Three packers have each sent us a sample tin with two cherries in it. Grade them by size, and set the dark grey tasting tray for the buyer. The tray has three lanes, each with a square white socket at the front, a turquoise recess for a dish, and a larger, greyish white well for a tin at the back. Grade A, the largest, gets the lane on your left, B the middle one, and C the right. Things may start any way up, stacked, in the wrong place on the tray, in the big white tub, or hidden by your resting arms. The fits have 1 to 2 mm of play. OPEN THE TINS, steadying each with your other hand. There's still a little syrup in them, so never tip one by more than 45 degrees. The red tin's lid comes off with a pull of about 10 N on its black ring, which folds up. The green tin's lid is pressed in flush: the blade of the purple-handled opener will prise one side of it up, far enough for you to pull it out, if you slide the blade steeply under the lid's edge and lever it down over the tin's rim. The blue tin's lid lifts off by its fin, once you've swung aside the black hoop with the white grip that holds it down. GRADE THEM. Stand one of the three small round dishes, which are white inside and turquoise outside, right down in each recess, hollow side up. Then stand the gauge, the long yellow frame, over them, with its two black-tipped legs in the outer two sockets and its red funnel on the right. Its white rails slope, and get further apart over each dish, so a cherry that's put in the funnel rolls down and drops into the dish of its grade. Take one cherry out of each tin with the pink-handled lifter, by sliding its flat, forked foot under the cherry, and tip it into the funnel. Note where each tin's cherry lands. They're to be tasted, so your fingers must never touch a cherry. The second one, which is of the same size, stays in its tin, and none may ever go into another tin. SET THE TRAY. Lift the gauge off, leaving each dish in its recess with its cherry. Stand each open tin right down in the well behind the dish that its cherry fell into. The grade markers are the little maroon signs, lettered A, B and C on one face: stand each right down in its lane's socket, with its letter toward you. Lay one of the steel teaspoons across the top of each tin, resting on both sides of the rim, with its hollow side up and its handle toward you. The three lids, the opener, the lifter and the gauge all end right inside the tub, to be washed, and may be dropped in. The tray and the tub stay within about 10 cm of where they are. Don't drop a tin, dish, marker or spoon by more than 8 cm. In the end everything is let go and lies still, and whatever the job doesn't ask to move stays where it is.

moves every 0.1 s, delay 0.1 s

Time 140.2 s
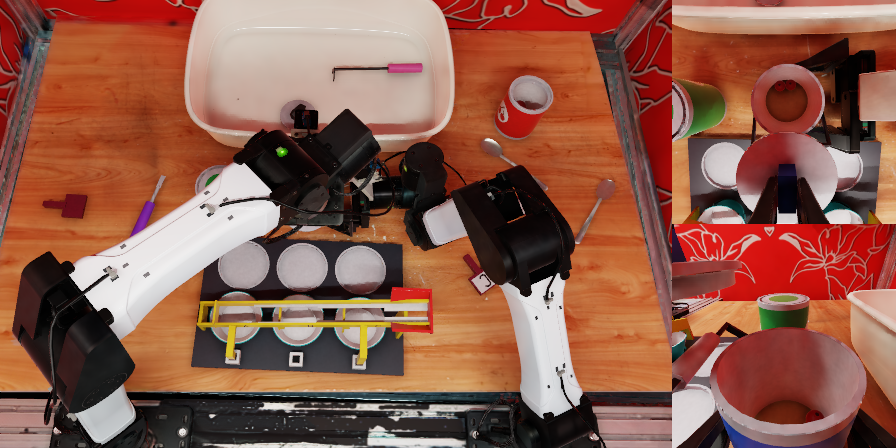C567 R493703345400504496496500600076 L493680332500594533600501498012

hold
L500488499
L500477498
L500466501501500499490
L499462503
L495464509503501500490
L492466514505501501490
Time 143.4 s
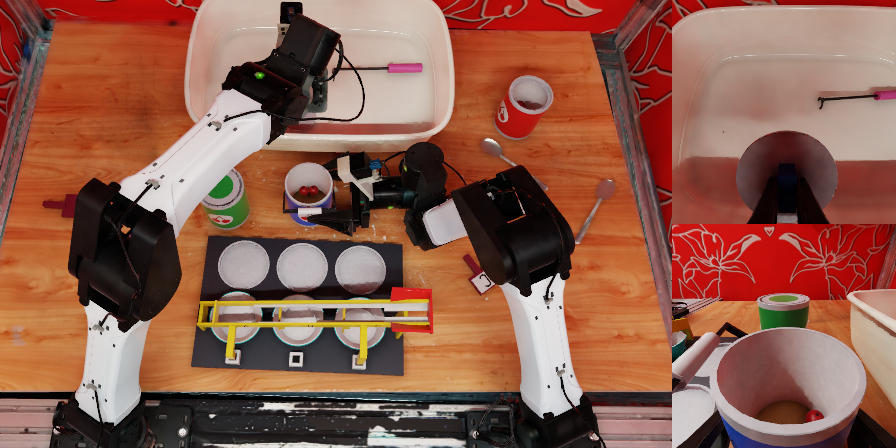C567 R493703345400504496496500600076 L488681386500574568600500500012

L503527510
L503527510
L503528509
L502528508
L501528508498502500490
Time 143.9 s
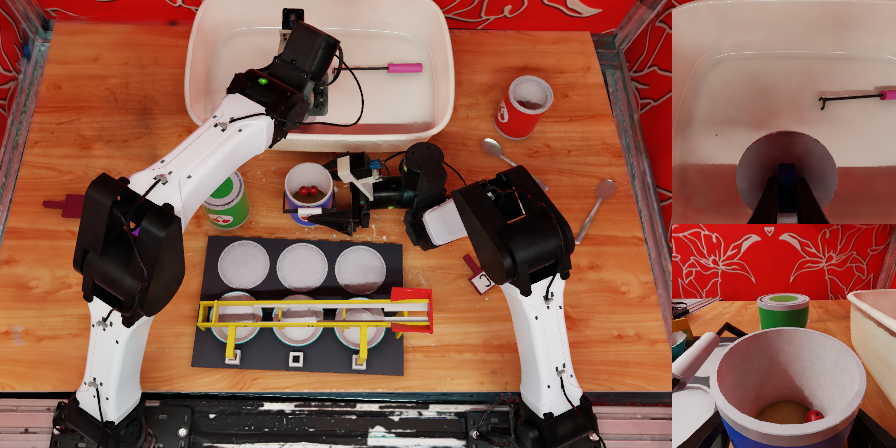C567 R493703345400504496496500600076 L489686388500573568600500500012

L501527508
L501526508
L501523506498503500490
L501521505498503500490
L502519505498503500490
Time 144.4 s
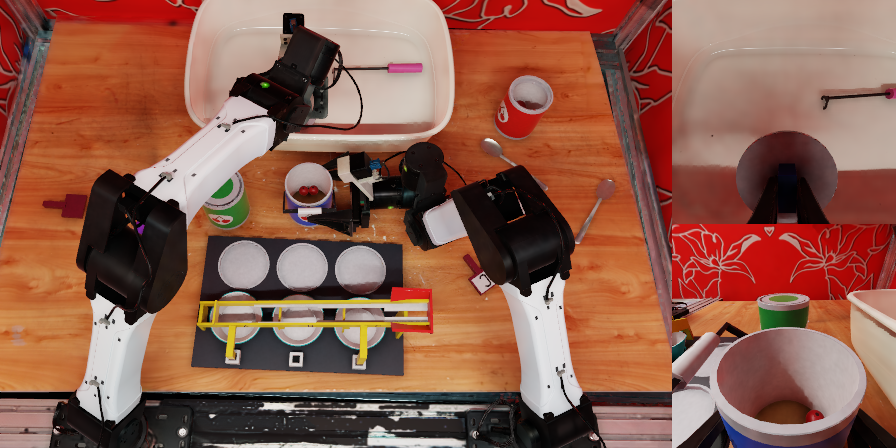C567 R493703345400504496496500600076 L489689388500573568600500500012

L502518505
L501518505
L501516504
L500511502
L501504501
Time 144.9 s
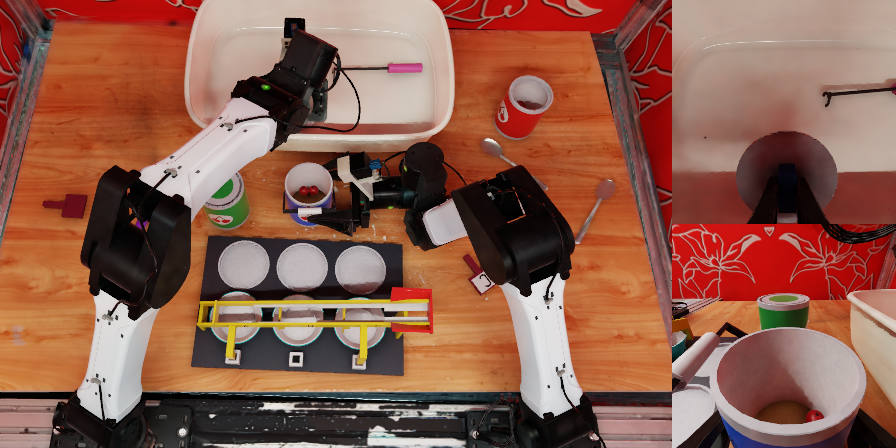C567 R493703345400504496496500600076 L489693389501574567600500498012

hold
L501498500
hold
hold
L500499499500499500530
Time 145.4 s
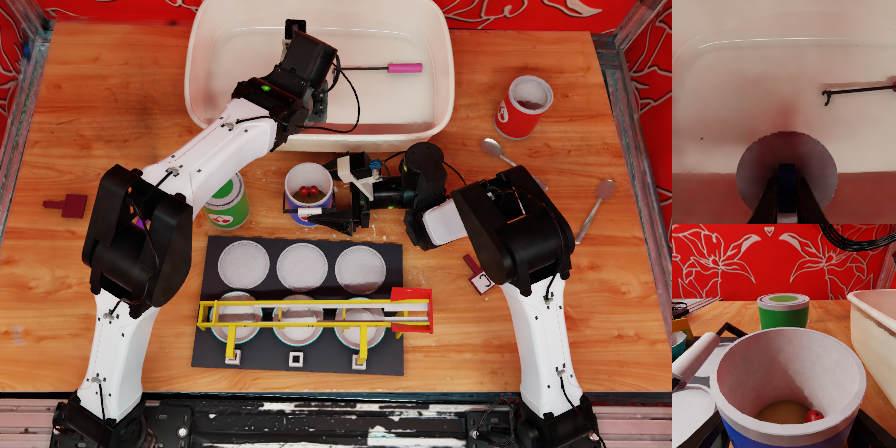C567 R493703345400504496496500600076 L489694390502574567600500497012

L500499499500499500530
L500499500500499500523
hold
hold
hold
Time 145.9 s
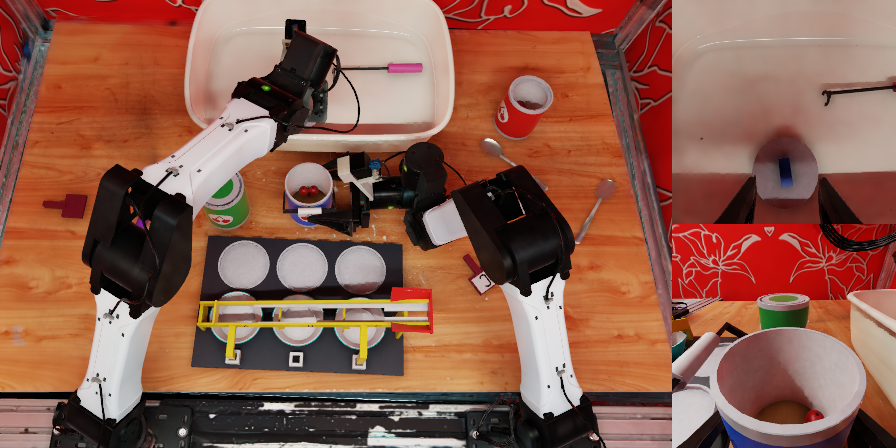C567 R493703345400504496496500600076 L489694390502574567600500497041

R505493499500501500490 L499489491
R510486499500502500490 L499480482
R520482496500504500490 L493470473
R530478495500506500490 L490458466
R531475495501506500490 L489452469
R532470495504505501490 L483453470503500499500
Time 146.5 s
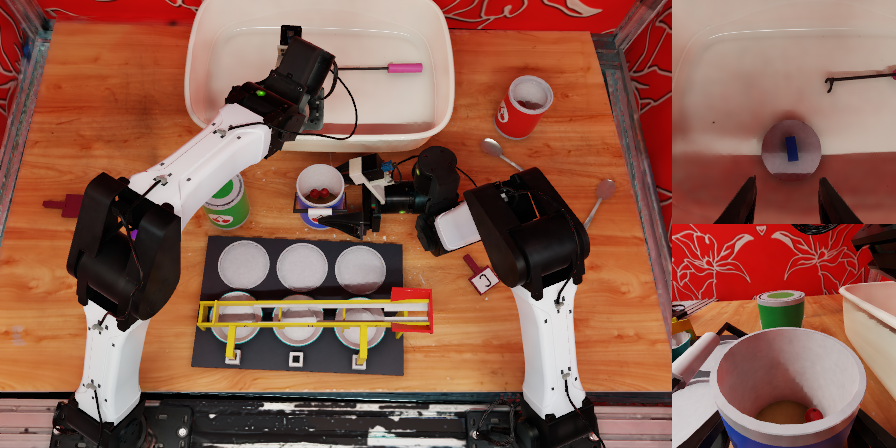C567 R498703344400506501501504600076 L487691384501576565600501498041

R533464493506505502490 L477463469
R535461490508505502490 L472470466
R524465492509502502490 L480478475
R524466492509501502490 L477480476
R527468490509501502490 L472482474
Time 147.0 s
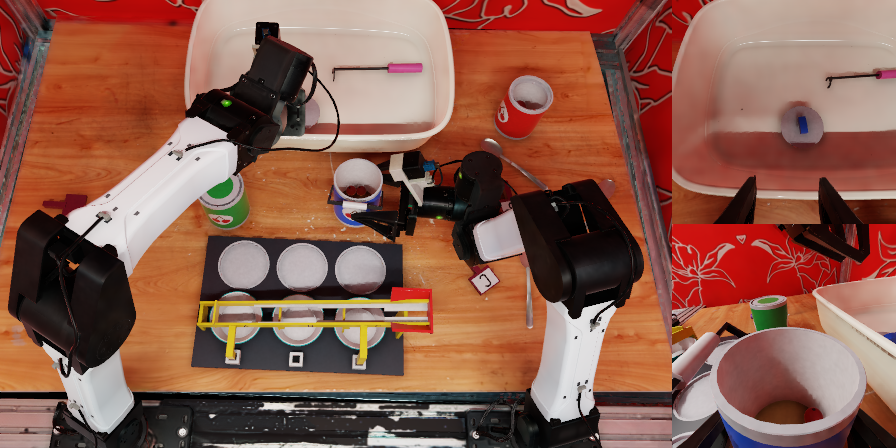C567 R513696344401508515515508599076 L481677373502574567600499498041

R534468485508502502490 L466483468
R525470488509500502490 L475482477
R526471490510500501490 L476484476
R529474490509501501490 L474490473501503500500
R535475487508502501490 L468495467500504500500
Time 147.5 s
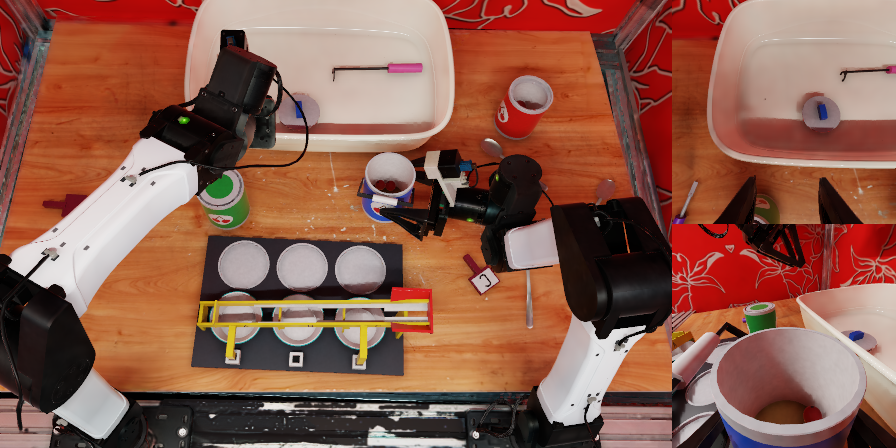C567 R525691343403507524524507597076 L470673364500574567600500499041

R539481494508504501490 L467492470504506499500
R538488500508504500490 L469492473507509498500
R534494501508503500490 L473495476508510499500
R524506504508502500490 L475499477509512499500
R515517507507501500490 L477501479510513498500
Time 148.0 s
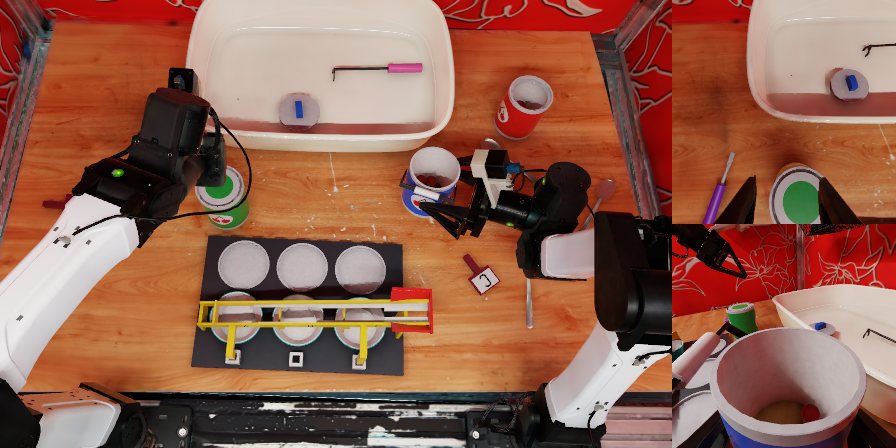C567 R541689345407507536536507593076 L455674353502574567600501497041

R509526510507500499490 L477503479511514498500
R504512508509498499490 L479505481512515498500
R501494506512498499490 L481507483512516498500
R500483503514497499490 L482509483513516498500
R500484501512497499490 L492502490511514498500
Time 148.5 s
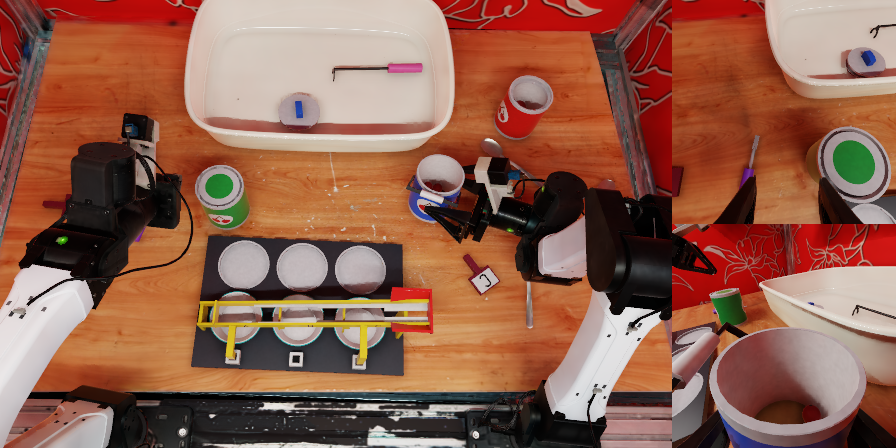C567 R545700348409508540540510591076 L439682342509568572599500487041

R499486501511497499490 L494503490511514498500
R499487500510497499490 L492506491511514498500
R499489499508497499490 L485515484511514498500
R499492498506497500490 L493508489509512499500
R499500498504498500490 L497508491509512500500
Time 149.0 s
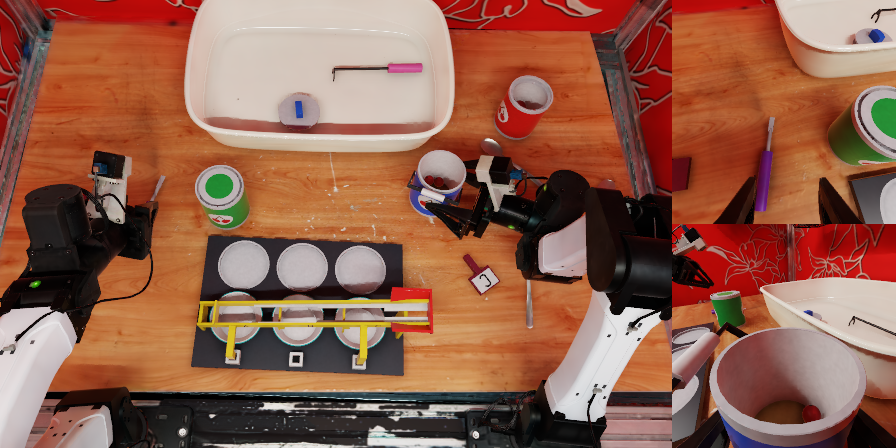C567 R545697348408506540540504592076 L431690336516564575598499480041

R500508499503499500490 L496508493509511500500
R500516499 L489516489508508500500
R500519499 L492513490506507500500
R500515499 L497510495507508500500
R500510500 L499508498507508501500
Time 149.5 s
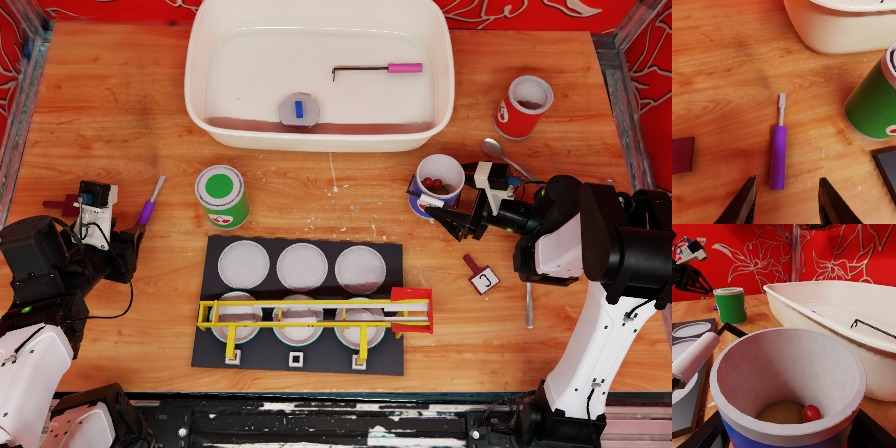C567 R545700348408505538538499592076 L424699330519562576597499476041

R500508501 L499509498506507501500
R500509500 L500507498505506500500
R500510500497500500490 L501504500506506500500
R500510499496500500490 L501503500505505500500
R500509500496500500490 L502503499505505500500
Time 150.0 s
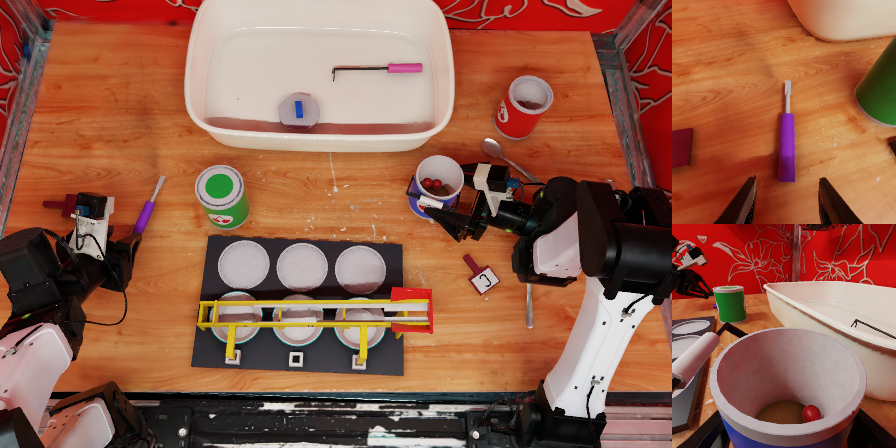C567 R545700348408504538538497593076 L421705329521561576597499474041

R500510499496501501490 L502502499505505500500
R500511499495501501490 L502502498504504500500
R500511499495501501490 L503502498504504500500
R500509499495501501490 L504500499504504500500
R500508500495501500490 L504499500504504500500
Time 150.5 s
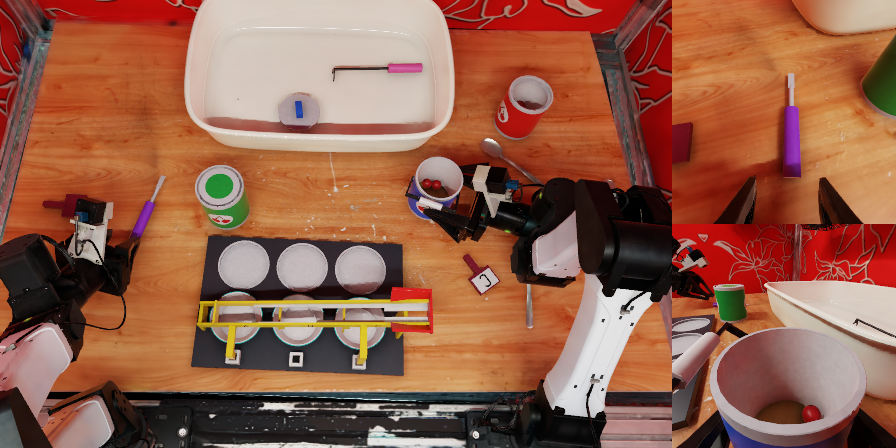C567 R545701348407504538537496593076 L420707328521560577596500474041

R500508500495501501490 L505497500503504499500
R500508500495501501490 L505497500503504499500
R500508500495501501490 L505497499503504499500
R500505500497501500490 L505497499503504499500
L505498499502503499500
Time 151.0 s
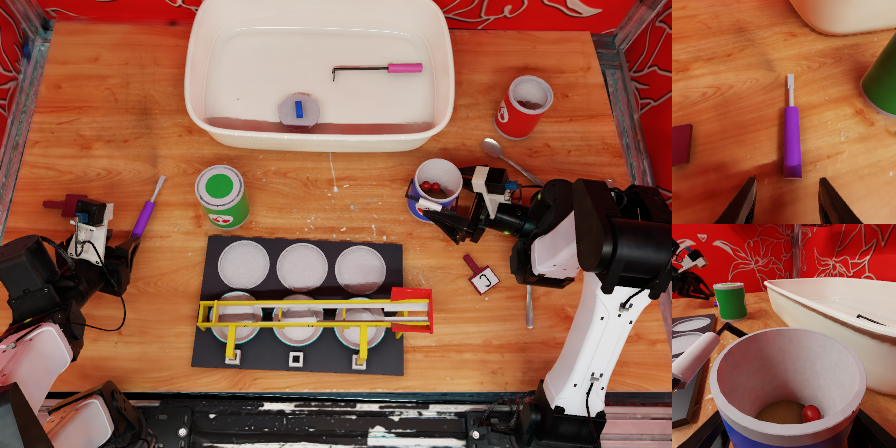C567 R545703348407504537537499593076 L420707329522559577596500472041

L504498499
L502498500
hold
hold
hold
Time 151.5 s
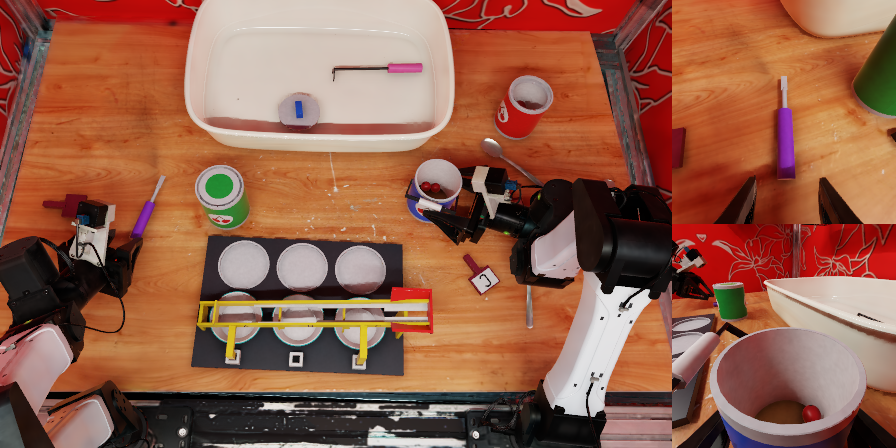C567 R545703348407504538538500593076 L421707328525558577595500470041

hold
hold
hold
hold
L502504503
L503507507
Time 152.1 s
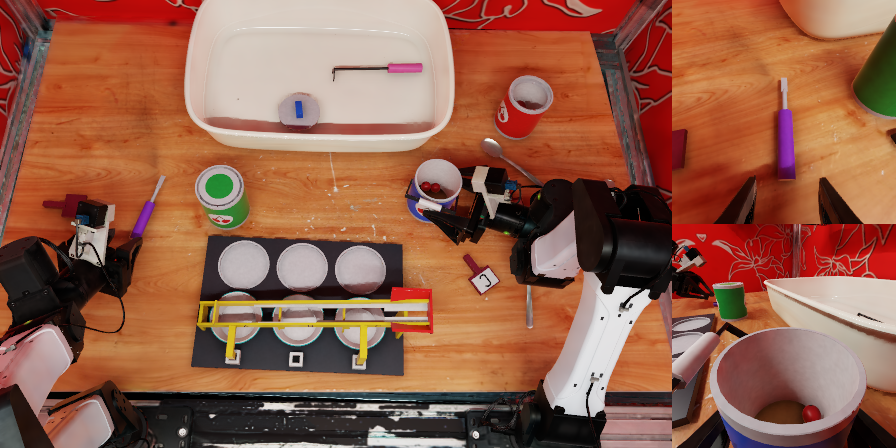C567 R545703348407505538538500593076 L421706328524558578595500470041

L504511513
L504513516
L501510517501497501500
L498504517502496501500
L497501516503496502500
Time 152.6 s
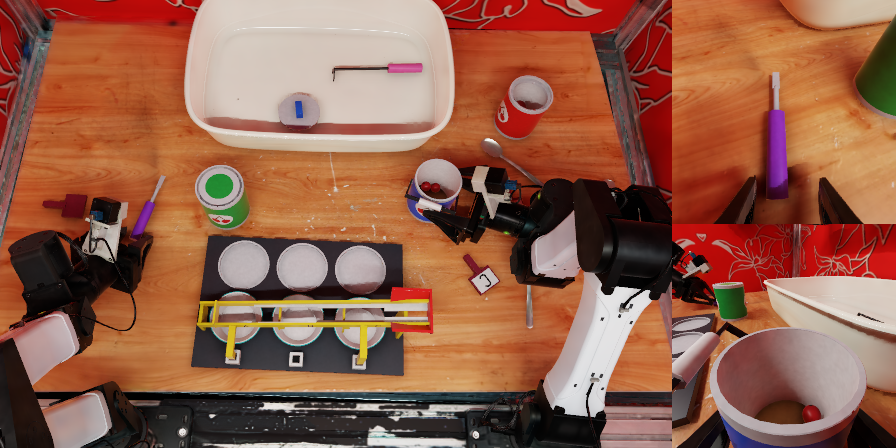C567 R545703348407505538538500593076 L424712331526559576595499468041

L497501515502497501500
L497502514502497501500
L498502514
L498500516502498501500
L497498514
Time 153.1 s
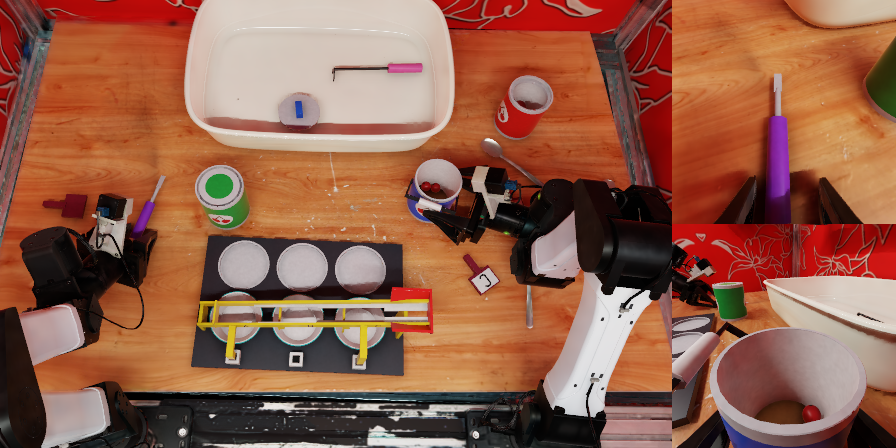C567 R545703348408505538538500593076 L424714334525559577595500469041

L496497511
L496498509
L497498508
L497498508
L497498508
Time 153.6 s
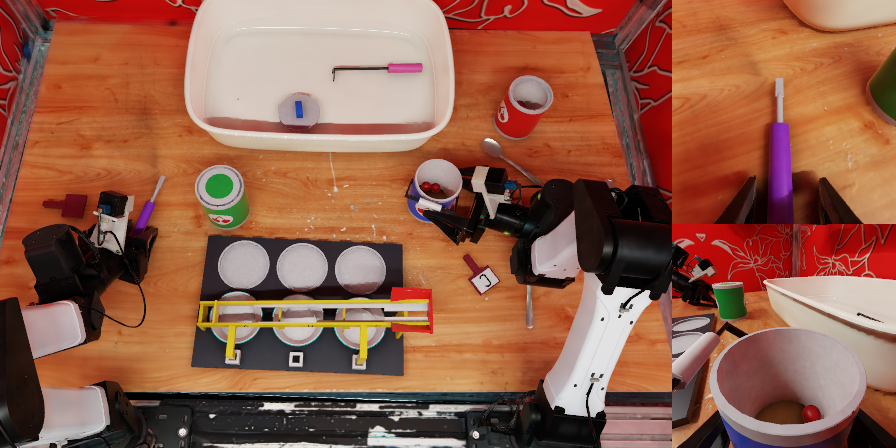C567 R545703348408505538538500593076 L424714335525558577595500469041

L498498507
L498499504
hold
hold
hold
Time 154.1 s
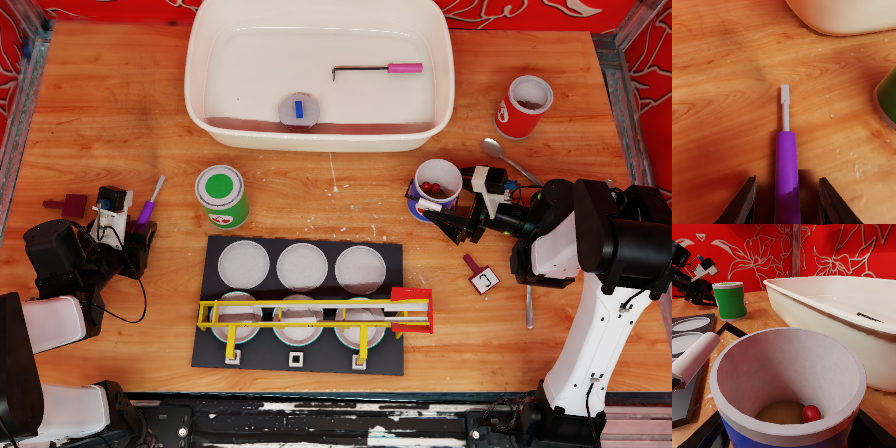C567 R545703348408505538538500593076 L424713337523558578596501471041

R500500500499500500514 L500500500500500500460
R500500500499500500513 L500499500500500500460
R500500500499500500511 L500499500500500500482
R500497500 L500500500500500500486
R500495500504498500500 L500500500500500500486
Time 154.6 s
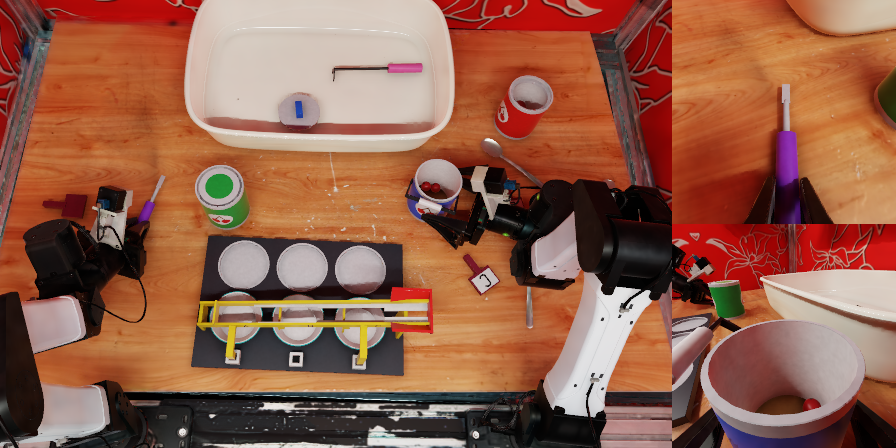C567 R545705348408506539540504592087 L423713337523558578596501471015

R500494500504498500500 L500500500500500500486
R513494494504498500500 L500489500
R527494489504498500500 L500479499
R525494489503498500500 L501479499
R524495486502497500500 L502476492
R521497483501496500500 L503480482496500498490
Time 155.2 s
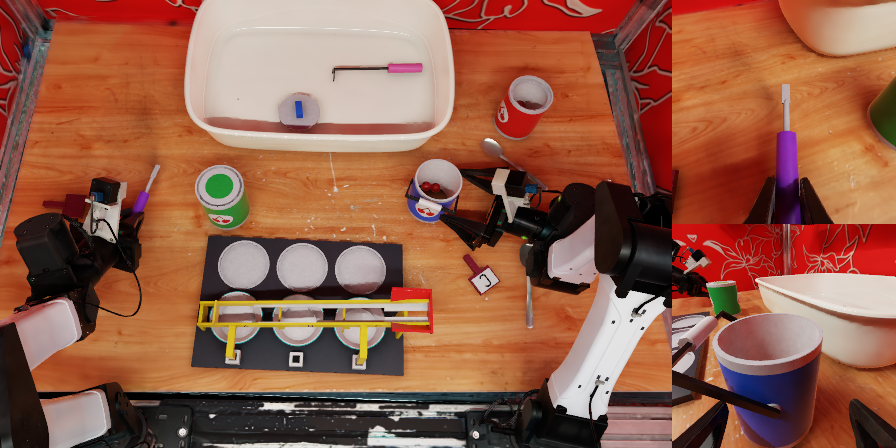C567 R554703347409505542542501591087 L423706339522555580596503471015

R519499482500496500500 L504500476495500498490
R518500484499497501500 L504520475495500498490
R510500485498496501500 L504532478493501498490
R506499486497496502500 L504526482494501498490
R503492487498496502500 L502507494
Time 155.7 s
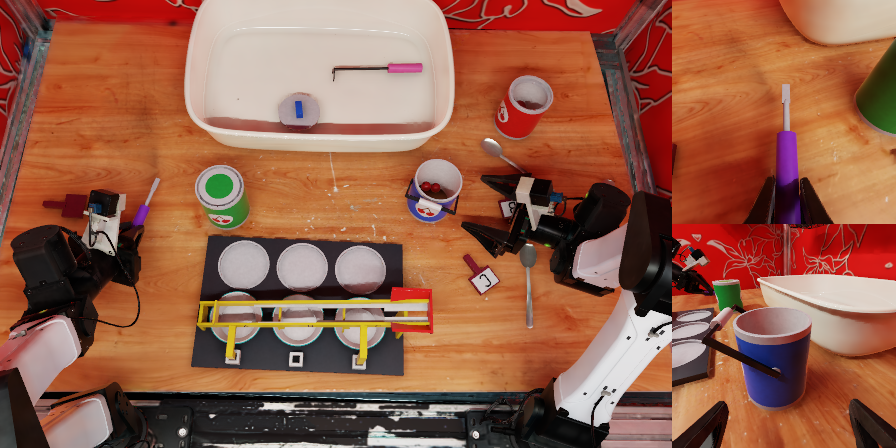C567 R562702343409506542542500591087 L424708332522559578596500472015

R503486488499497502500 L501500498
R501474485499497502500 L501501497
R498465482499497502500 L502502496
R497471485499497502500 L502503496
R492470484498497503500 L502503497
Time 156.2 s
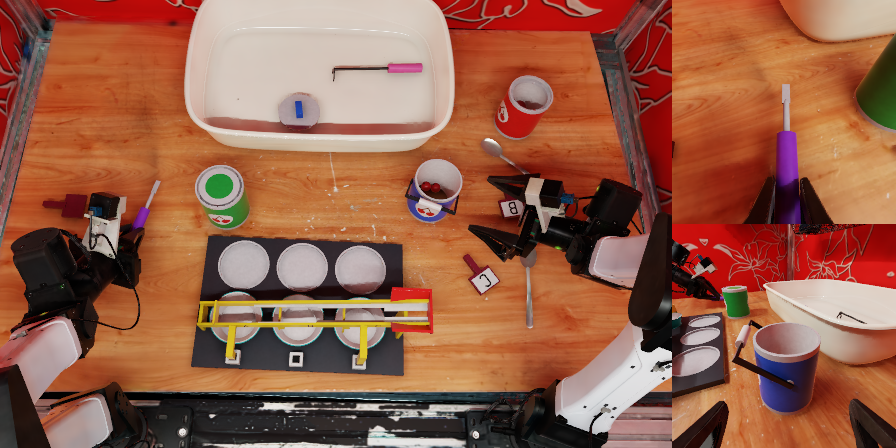C567 R562694339409507541541498591087 L424708332523558578596501472015

R489470484496497504500 L501501498
R488472485496497504500
R484470486496498504500
R479471487496498504500
R472469488496498503500
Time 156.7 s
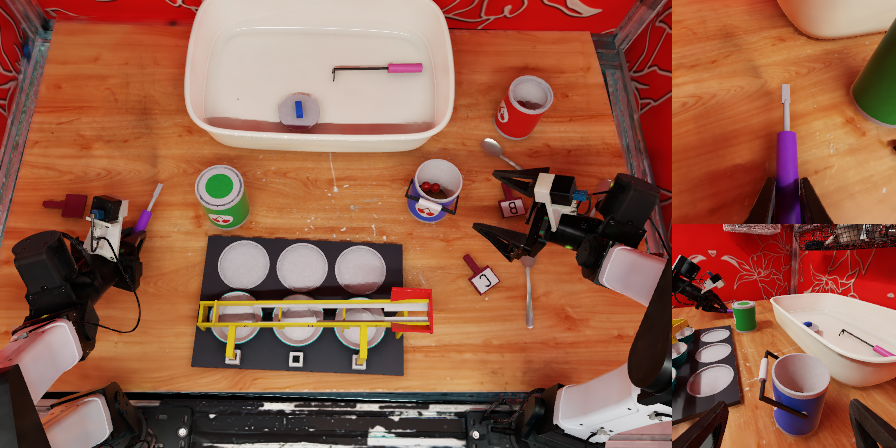C567 R559682334408506540540498592087 L424708331523558578596501471015

R469464494
R470464497
R467470499
R465476500497503502500
R463480501497503502500
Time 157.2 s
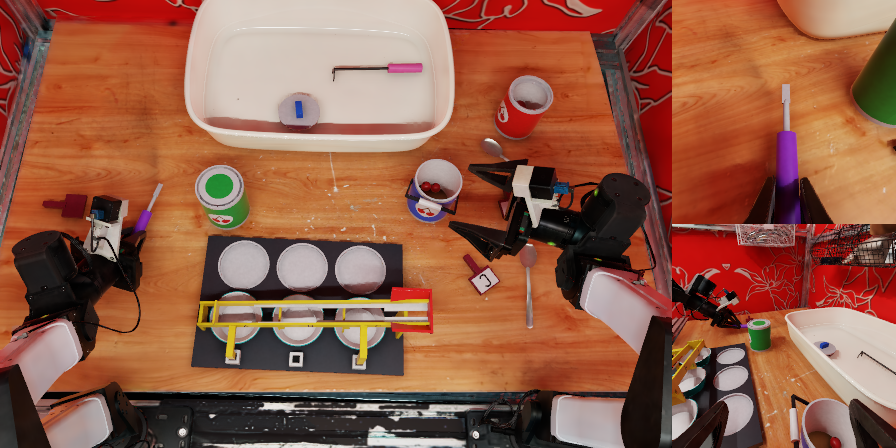C567 R546669331407505536536497593087 L424709331523558578596501471015

R474486503497504502500
R474487505497502500500
R470487506497499499500
R461484506498496498500
R471486506498497498500
